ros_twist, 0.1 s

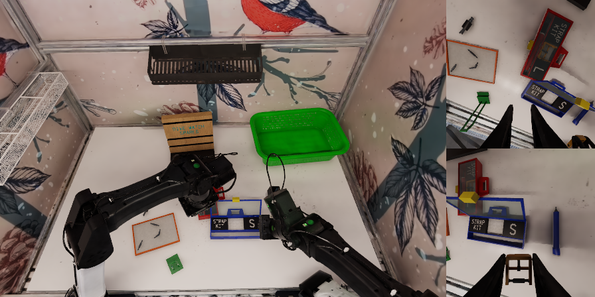R 207 -193 96, 43 22 -87, 10 -98 -20, 38. L 251 20 140, 17 8 -98, 49 -87 1, 27. Camera -116 -58 876, 63 0 -77, -2 -100 -1

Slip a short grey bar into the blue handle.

right_twist: {linear: {x: 0.028, y: 0.077, z: -0.030}, angular: {x: -0.20, y: -0.05, z: -0.18}}
right_gripper: {position: 0.000}
left_twist: {linear: {x: 0.008, y: 0.065, z: -0.016}, angular: {x: -0.08, y: 0.02, z: 0.31}}
left_gripper: {position: 0.019}
